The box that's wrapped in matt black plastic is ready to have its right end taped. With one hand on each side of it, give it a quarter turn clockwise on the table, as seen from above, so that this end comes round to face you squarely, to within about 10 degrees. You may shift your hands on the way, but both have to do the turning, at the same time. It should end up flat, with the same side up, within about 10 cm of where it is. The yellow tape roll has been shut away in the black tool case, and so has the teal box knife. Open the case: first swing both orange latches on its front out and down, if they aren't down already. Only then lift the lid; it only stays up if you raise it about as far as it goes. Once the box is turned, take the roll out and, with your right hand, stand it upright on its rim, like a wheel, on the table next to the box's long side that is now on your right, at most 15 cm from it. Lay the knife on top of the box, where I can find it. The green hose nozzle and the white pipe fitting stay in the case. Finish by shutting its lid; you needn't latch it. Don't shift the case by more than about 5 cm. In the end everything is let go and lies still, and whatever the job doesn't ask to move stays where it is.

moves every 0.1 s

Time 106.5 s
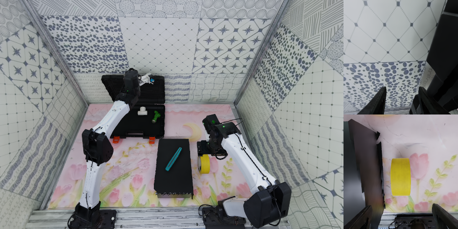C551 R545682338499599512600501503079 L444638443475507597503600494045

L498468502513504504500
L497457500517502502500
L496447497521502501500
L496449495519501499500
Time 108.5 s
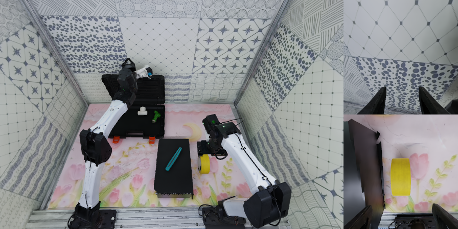C551 R545682338499599512600501503079 L442621442477485596500599516045

L503515505496500501500
L503515504496500501500
L502514504497500501500
L502513504497500501500
L502512504
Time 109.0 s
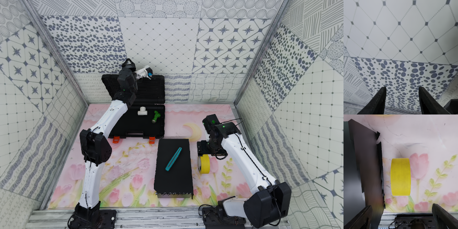C551 R545682338499599512600501503079 L442622442477486596500599515045

L502511504
L502510503
L502509503
L502508503
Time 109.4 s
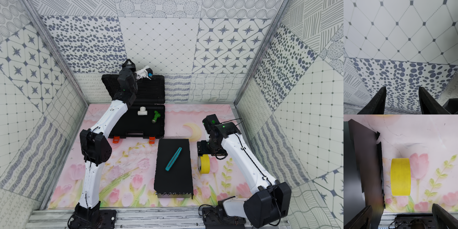C551 R545682338499599512600501503079 L442623443478487597500599514045

L501507503
L501506502
L500503501
hold
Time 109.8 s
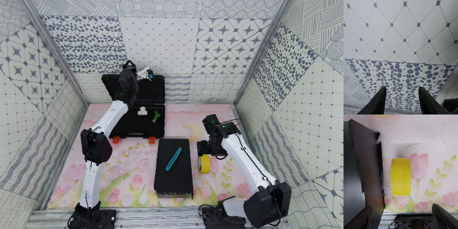C551 R545683338499599512600501503079 L443625443478488597499599512045

hold
hold
L500503493498495499500
L500508487495490498500
L497511483493485498500
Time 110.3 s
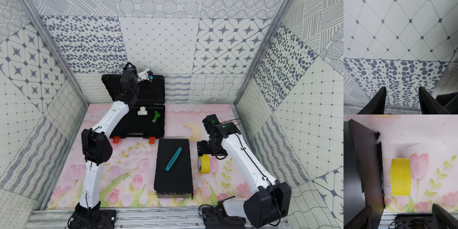C551 R545683338499599512600501503079 L442630443472492596498600508045

L499507479493483498500
L497506480492485498500
L493510483491488498500
L490512487490491498500
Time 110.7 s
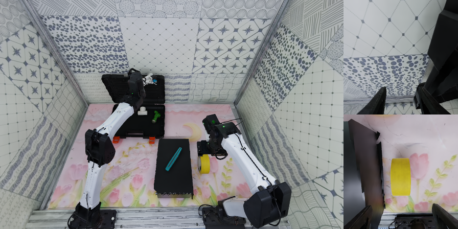C551 R545683338499599512600501503079 L444637439462502592496600497045

L491510490492495497500
L492507492493497497500
L494500493496498497500
L495497493497499497500
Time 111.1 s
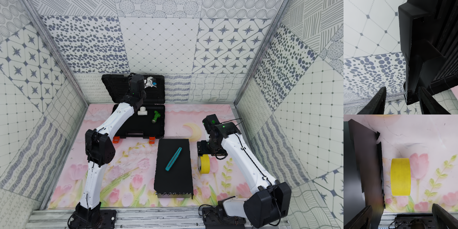C551 R545683338499599512600501503079 L443643438460511591497599487045

L496495493498499497500
L496495494498500497500
L496494494498500497500
L496494495498500497500
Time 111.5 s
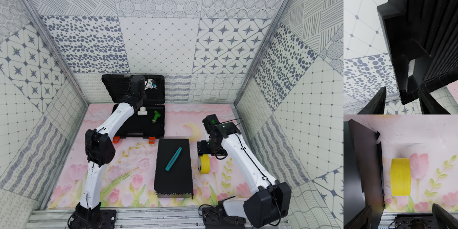C551 R545683338499599512600501503079 L443646438459515590497598482045

L497493495498501497500
L498489495
L498486496502501497500
L497483496503500497500
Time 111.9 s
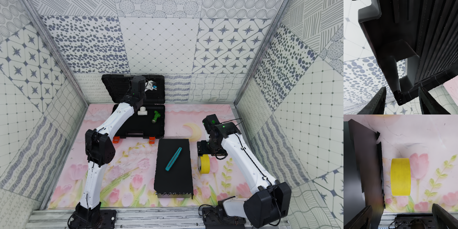C551 R545683338499599512600501503079 L443649437460519590497598478045

L497482496504500497500
L497482496504500497500
L497481496504500497500
L497482496504500497500
L497482496503500497500
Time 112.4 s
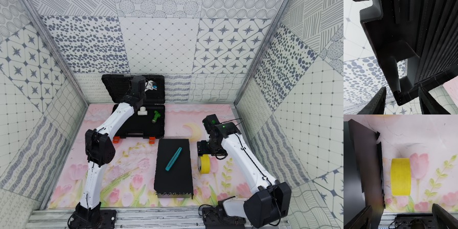C551 R545683338499599512600501503079 L444649437461519590498598479045

L497483496503500498500
L497485497503499499500
L497489498
L499495499
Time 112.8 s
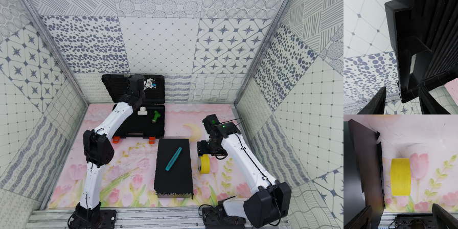C551 R545683338499599512600501503079 L443645436461517590499598481045

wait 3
L500500505500504499500
L500501510499508498500
L500502514499513498500
L501504516498517497500
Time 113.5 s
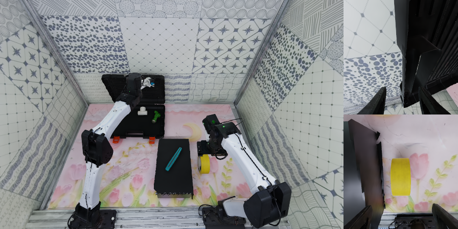C551 R545683338499599512600501503079 L441644439466517592500598482045

L505509516497520497500
L508509514497520498500
L512508510497518499500
L513508509497519499500
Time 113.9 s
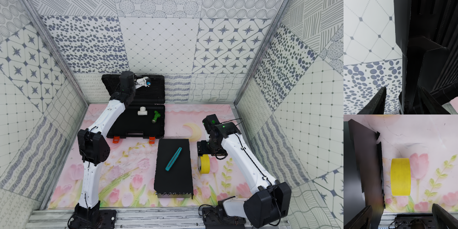C551 R545683338499599512600501503079 L439645442479520596502598480045

L513508508497521498500
L511507507498517499500
L508507506498518499500
L509506505498520499500
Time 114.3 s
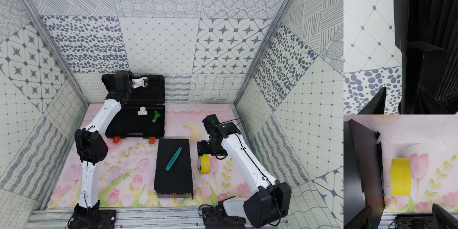C551 R545683338499599512600501503079 L440645445496521598502598479045

L511507503498518499493
L510508501497514499493
L511507500498510500472
L511507499498507501475
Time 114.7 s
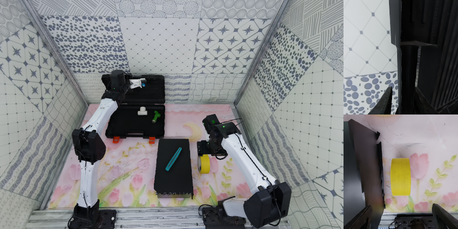C551 R545683338499599512600501503079 L439647445506524597501597476023

L510504500499505501486
L510499501502505500500
L510499501502505500500
L509499501502504500500
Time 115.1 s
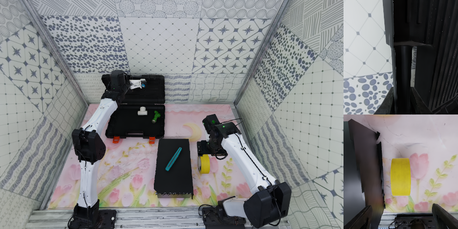C551 R545683338499599512600501503079 L439648445507525597501597475019

L508499501502504500506
L507499501502503500500
L507499501502502500500
L507499501
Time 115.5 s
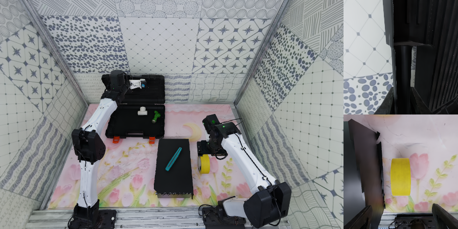C551 R545683338499599512600501503079 L440648445508525596501597475019

L506499501
L506499501
L506499501
L505499501
L505499500
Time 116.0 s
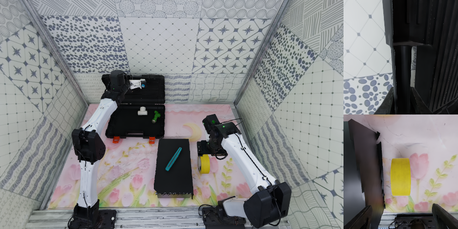C551 R545683338499599512600501503079 L440648445508525597500597475019

L504502489499501501500
L503506477496500502500
L501510463492498503514
L501515452487496504500
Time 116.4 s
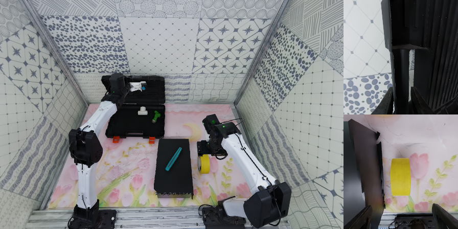C551 R545683338499599512600501503079 L443648440510523597499597477027

L498513462488496504495
L483517465487491504494
L472527465485487504500
L467536466483485504500
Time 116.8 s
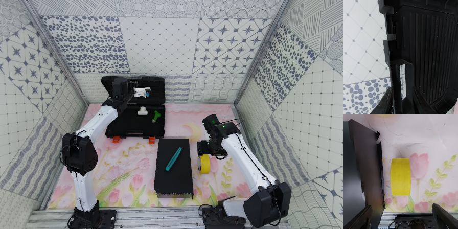C551 R545683338499599512600501503079 L449649429513528595496596472025

L467536464483485504500
L471535461483485503500
L472534463483485503500
L471537462483485503500
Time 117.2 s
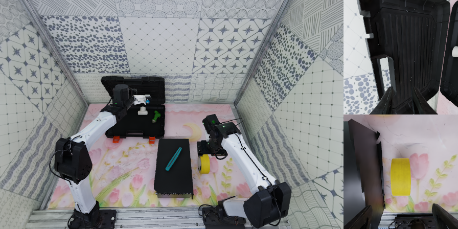C551 R545683338499599512600501503079 L449655419510535593497594465025

L470542462482484503500
L469544464482485504500
L470546464482486504500
L470549463482487504500
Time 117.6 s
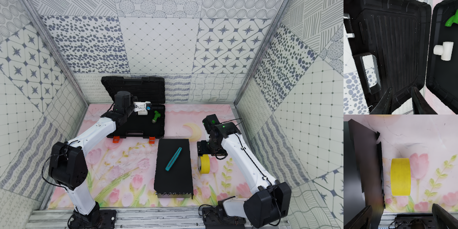C551 R545683338499599512600501503079 L449662412507541591498591459025

L470546465483487504500
L471546467484488505500
L471547468484488505500
L471544471485489505500
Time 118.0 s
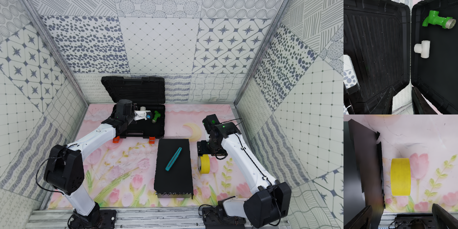C551 R545683338499599512600501503079 L448674403506551586498586449025

L472546472486489504500
L473547473486489504500
L473543474487489504500
L474542477488490505500
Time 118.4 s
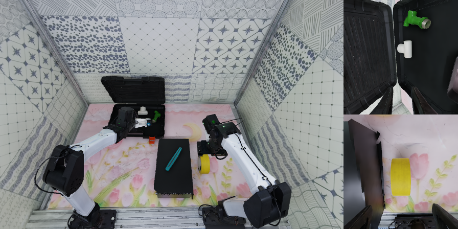C551 R545683338499599512600501503079 L448686397505557582498582443025

L474540480489490505500
L474539481489490505500
L474536483489490505500
L475534485489490505500
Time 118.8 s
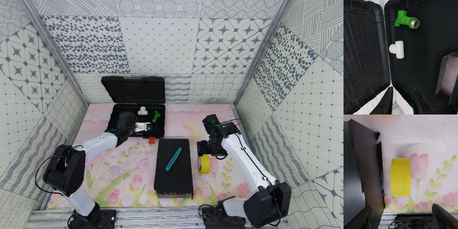C551 R545683338499599512600501503079 L447691394505559581499581441025

L475535485489490505500
L475536485489490506500
L475538485488491506500
L475538485487491507500
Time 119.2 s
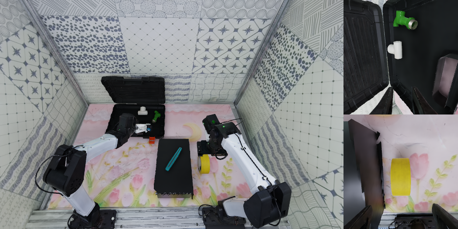C551 R545683338499599512600501503079 L448693394506558581500581442025

L475539486487491507500
L474541485486491507500
L474541484486491507500
L474537485487491507500
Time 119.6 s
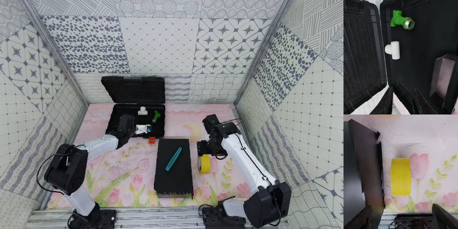C551 R545683338499599512600501503079 L448695393506559581499581441025

L475534486487491507500
L475532486488491506500
L475532486487491506500
L475532486487491507500
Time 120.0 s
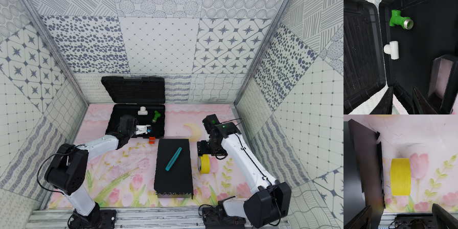C551 R545683338499599512600501503079 L447697393505559580500580440025

L477530487488492507500
L480526487489493507500
L484519488491495505500
L489512491493497504500
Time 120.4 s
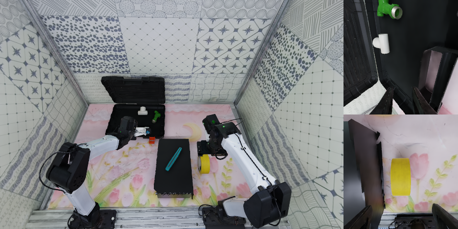C551 R545683338499599512600501503079 L443702391498565576501576435025

L494508493495499502500
L498505495497501501500
L500502497
hold
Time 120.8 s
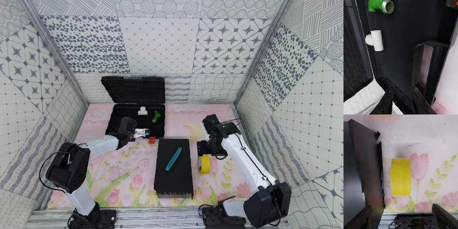C551 R545683338499599512600501503079 L442704389496568573501574432025

L501498500
L502497501
L502497501
L502497501
L502497501
L501497501
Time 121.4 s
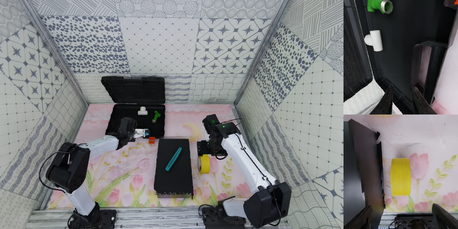C551 R545683338499599512600501503079 L442704389496568573500573432025

L501497501
L501497501
L501497501
L501497501
L500497501
L500497501
L501478511506496502500
L501458522510493503500
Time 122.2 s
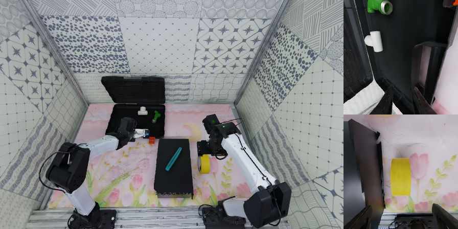C551 R545683338499599512600501503079 L442703390496567574500574433025

L501440532515490504508
L502429537517489504508
L501433533516488505508
L498440530514487507500
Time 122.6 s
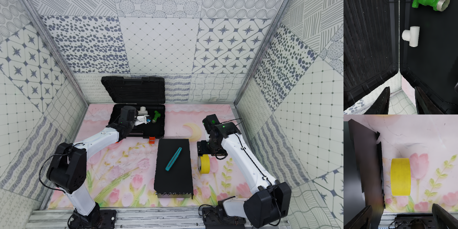C551 R545683338499599512600501503079 L443680402488551585504586449036

L497446529513487508505
L498451530512487508500
L498454530511487509506
L499453531511487509500
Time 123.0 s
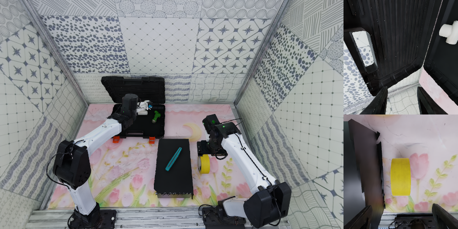C551 R545683338499599512600501503079 L443661412476535590504593465042

L499455531510487508505
L499460532510488507500
L499475530506490506500
L499490526503493506500
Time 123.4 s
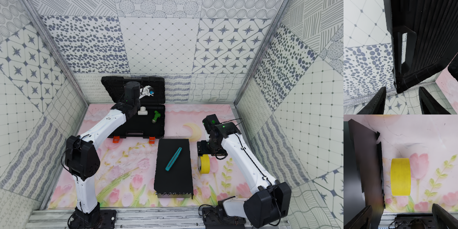C551 R545683338499599512600501503079 L443646421467522592503597477046

L499500522500494505500
L499506515498496504500
L499505514498496503500
L498505513499496503500
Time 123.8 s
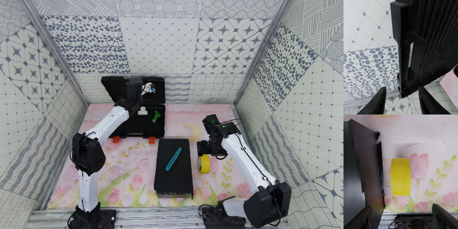C551 R545683338499599512600501503079 L444644427465520591501598479046

L497504514499496502500
L497507513499496502500
L497508512498497502500
L498508512498497502500
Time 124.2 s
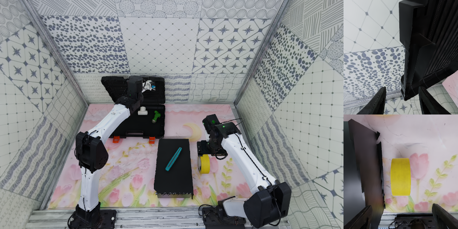C551 R545683338499599512600501503079 L443643430463519591501598480046

L498507512499497502500
L499508509499497502500
L499510506498497502500
L499510505498498502500
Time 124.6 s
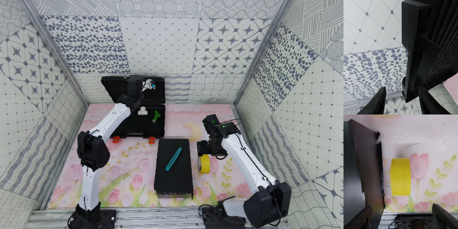C551 R545683338499599512600501503079 L443642432463518591500598481046

L499509504498498501500
L499509504498498501500
L499509504498498501500
L499509504
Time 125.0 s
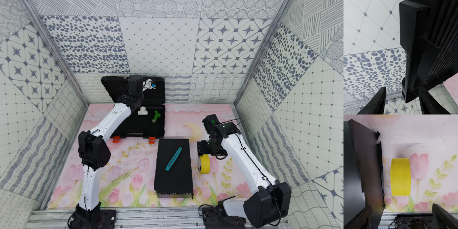C551 R545683338499599512600501503079 L443643432462518591500598480046

L499507502
L498504501
hold
L499497500
